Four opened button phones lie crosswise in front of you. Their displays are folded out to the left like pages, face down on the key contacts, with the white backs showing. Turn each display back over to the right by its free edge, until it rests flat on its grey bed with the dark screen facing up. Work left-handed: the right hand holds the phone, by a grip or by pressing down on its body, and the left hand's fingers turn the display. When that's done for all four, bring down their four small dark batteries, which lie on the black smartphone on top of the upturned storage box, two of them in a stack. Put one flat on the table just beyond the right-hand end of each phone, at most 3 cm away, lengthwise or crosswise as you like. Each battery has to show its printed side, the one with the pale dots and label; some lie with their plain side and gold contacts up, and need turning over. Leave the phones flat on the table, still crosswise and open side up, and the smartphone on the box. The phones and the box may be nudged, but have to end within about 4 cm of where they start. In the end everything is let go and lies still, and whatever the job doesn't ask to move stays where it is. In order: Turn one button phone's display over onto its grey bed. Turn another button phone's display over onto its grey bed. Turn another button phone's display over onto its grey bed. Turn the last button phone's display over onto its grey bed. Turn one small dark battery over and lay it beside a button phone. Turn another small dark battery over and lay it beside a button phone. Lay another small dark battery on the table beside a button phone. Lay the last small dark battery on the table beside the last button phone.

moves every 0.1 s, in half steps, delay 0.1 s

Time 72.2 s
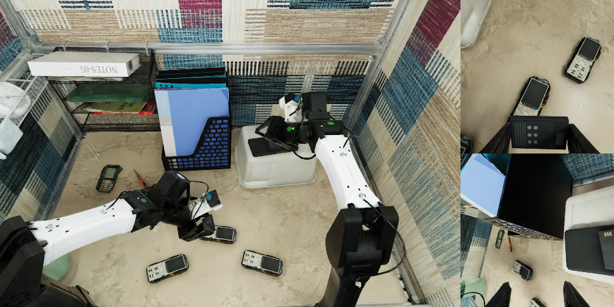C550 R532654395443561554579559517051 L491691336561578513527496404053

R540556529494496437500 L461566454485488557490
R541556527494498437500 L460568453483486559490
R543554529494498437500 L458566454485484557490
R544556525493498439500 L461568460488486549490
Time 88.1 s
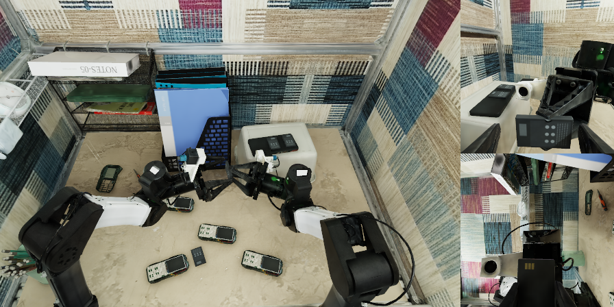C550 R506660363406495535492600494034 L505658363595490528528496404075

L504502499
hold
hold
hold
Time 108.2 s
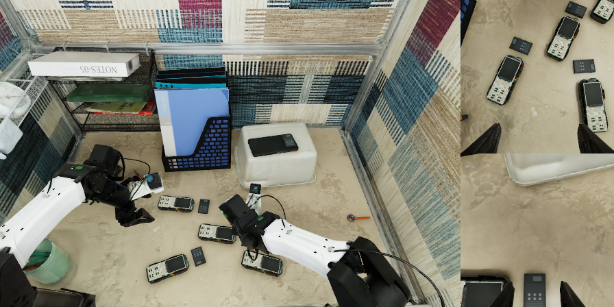C550 R524699348509579560599501484045 L449681345554583515528499404074

R552404580490472498500
R546400580492470500500
R543406580492468500506
R542418578490468498506
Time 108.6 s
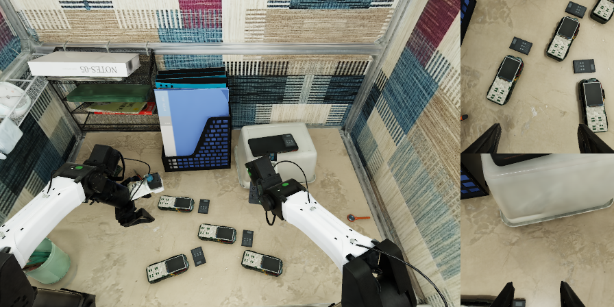C550 R536680366507579561599500489047 L449681345554583515528499404074

R542422578489468499500
R542420578489468499500
R536436572490470501500
R530456565490472501500
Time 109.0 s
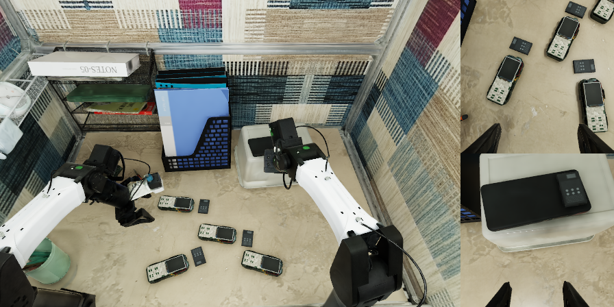C550 R544668380503580561600499496050 L449681345554583515528499404074

R523476555490474501500
R521492559491474502500
R523498563493476504500
R522500566496478504500
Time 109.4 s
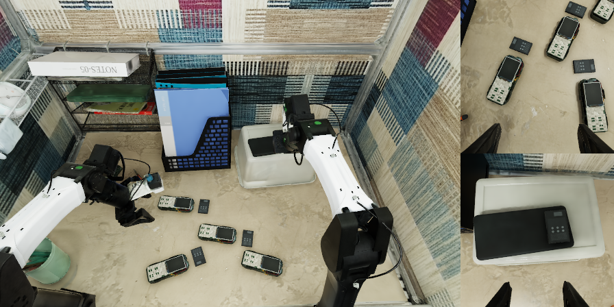C550 R550664392500581559600498504050 L449681345554583515528499404074

R513500550496482504500
R510504540497484506500
R506506533497484506500
R508504533500486506500
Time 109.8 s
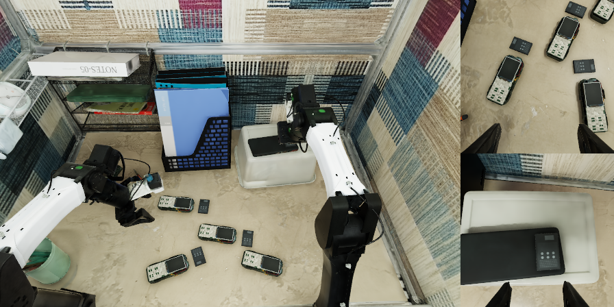C550 R554665402497582557600498508050 L449681345554583515528499404074

R509506530500488506500
R506506524500488506500
R503502521500490506500
R501496513500490506500
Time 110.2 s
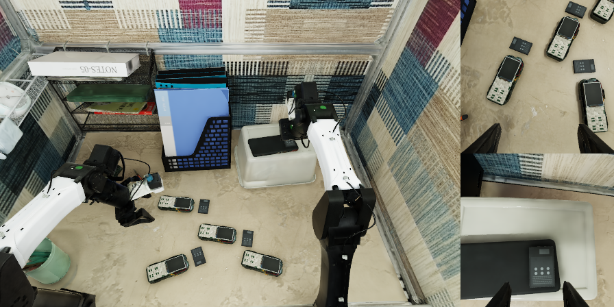C550 R556668407496582557599498511050 L449681345554583515528499404074

R500500508500492506500
R500504506500492506500
R501508510500492506500
R502512511500492506500
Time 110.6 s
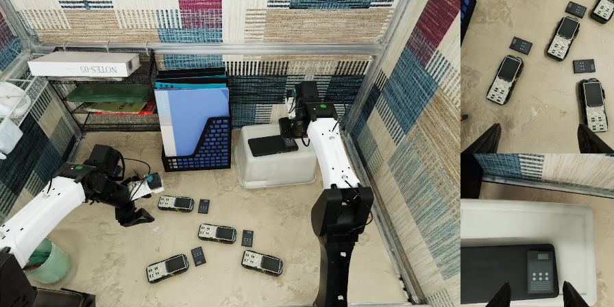C550 R556668408495582556599497512050 L449681345554583515528499404074

R502510511501494507500
R501502510503494506500
R500494508504494507500
R497494508504494507500
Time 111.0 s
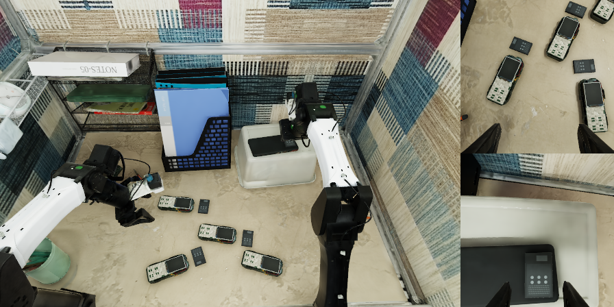C550 R556670409495583555599498513050 L449681345554583515528499404074

R498494507504494507500
R500494508504494507500
R500494508503494506500
R498496507503496503500
R496496504
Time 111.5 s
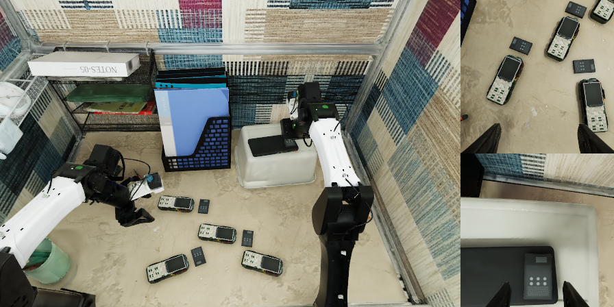C550 R557670409492583556599500514050 L449681345554583515528499404074

R496498501
hold
hold
hold
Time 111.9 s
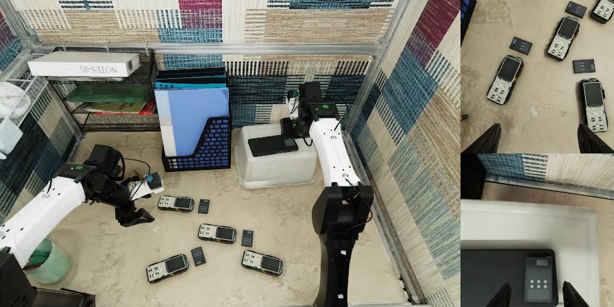C550 R557670410491582556599500515050 L449681345554583515528499404074

hold
R501514499
R504526499
R504528496
R504512496
R504494502508500500500
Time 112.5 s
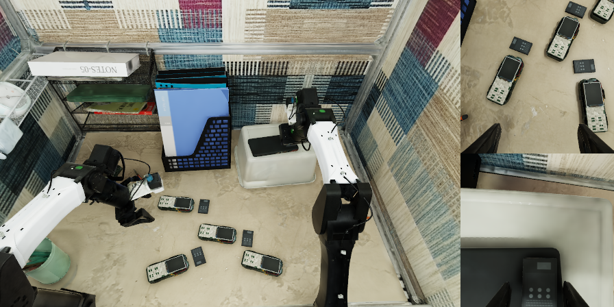C550 R557677409491584553599501515050 L449681345554583515528499404074

R506488500508500500500
R504486496508502500500
R506488495
R505494493
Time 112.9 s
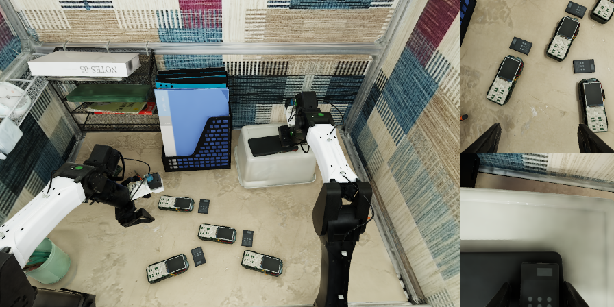C550 R557679410491583555599500516050 L449681345554583515528499404074

R505500493
R506500492
R506500489
R506500489
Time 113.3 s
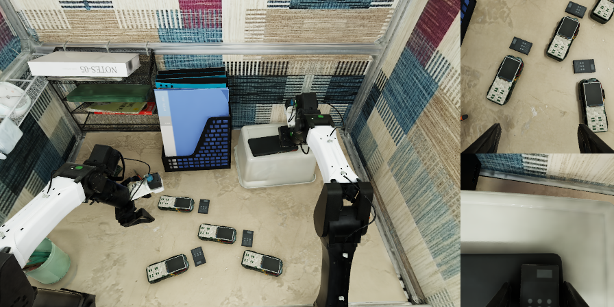C550 R556679411491582557599500516050 L449681345554583515528499404074

R506500489
R508500488
R506500486
R508500488
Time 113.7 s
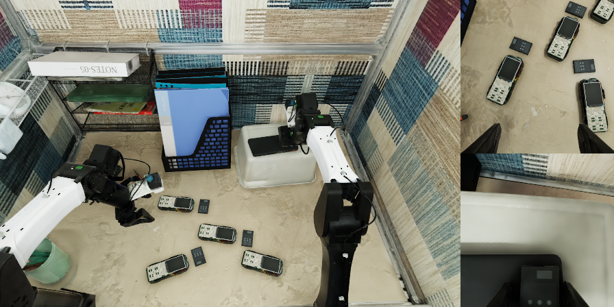C550 R556679411490581558599500516050 L449681345554583515528499404074

R506500489
R506500489
R506500489
R505500490
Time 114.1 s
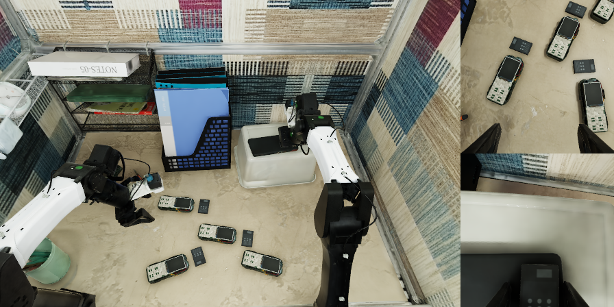C550 R557679411490581558599500516050 L449681345554583515528499404074

R502500493
hold
hold
hold
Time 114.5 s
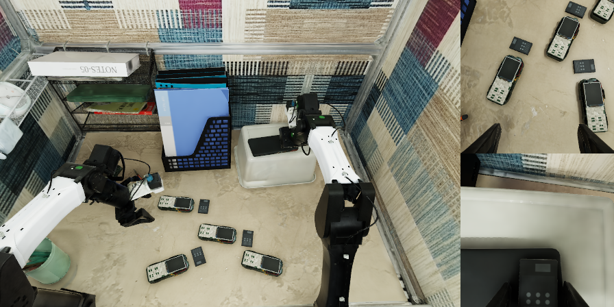C550 R557679410491582557599501515051 L449681345554583515528499404074

hold
R500500500500500500476
R500500500500500500476
R499500501500500500486
R498500504500500500494
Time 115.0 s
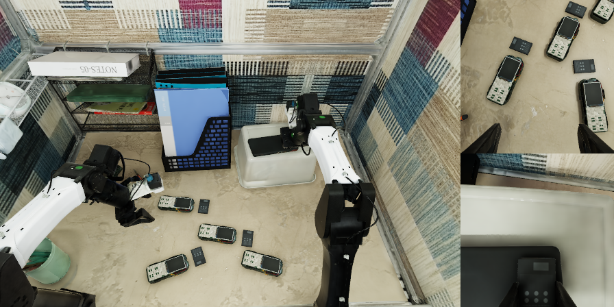C550 R557679409491582556599501515034 L449681345554583515528499404074

R498500504500500500494
R498500504500500500494
R498482504500500500504
R498466504
R499440490
R497430476503502500500
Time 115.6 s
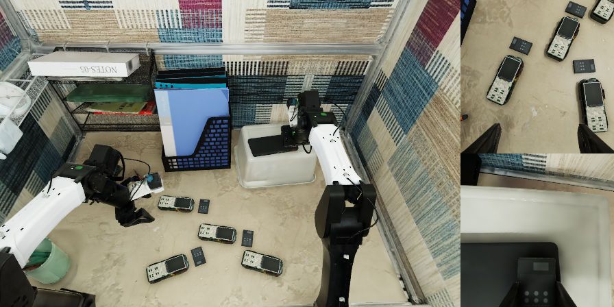C550 R557675408491583556599501515034 L449681345554583515528499404074

R495450447500506500500
R495452426503510500500
R495444415508510500500
R492450420514510501500
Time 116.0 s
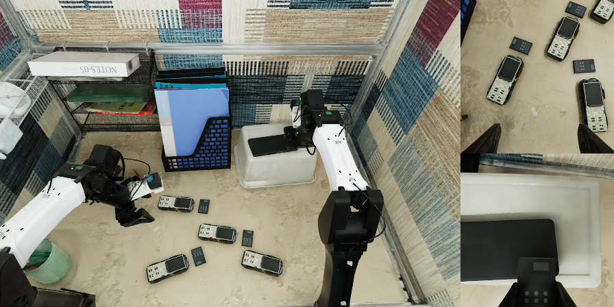C550 R559671398494586551599501511034 L449681345554583515528499404074

R488466430516510499500
R486484434514512501500
R489486464514508501500
R491494470515510502500
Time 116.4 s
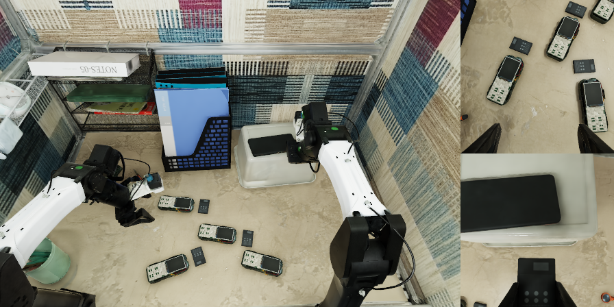C550 R558669382497586551600500506034 L449681345554583515528499404074

R492502467517510501500
R491516449514510501500
R490502466517508501500
R491500473520508501500
